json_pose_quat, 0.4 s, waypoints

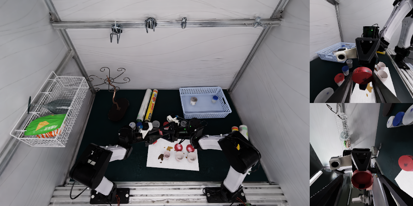R 279 26 177, -4 100 0, -1 0 -100, 80. L 279 41 177, 22 -98 -1, -98 -22 1, 42. Camera -83 62 905, 62 0 -78, -1 -100 -1
{"right": {"position": [0.279, 0.026, 0.177], "rotation": [0.707, -0.707, -0.011, 0.016], "gripper": 0.080}, "left": {"position": [0.279, 0.041, 0.177], "rotation": [0.444, 0.556, -0.441, 0.547], "gripper": 0.042}}

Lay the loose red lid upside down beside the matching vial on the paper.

{"right": {"position": [0.279, 0.026, 0.176], "rotation": [0.707, -0.707, -0.009, 0.017], "gripper": 0.034}, "left": {"position": [0.279, 0.041, 0.178], "gripper": 0.031}}
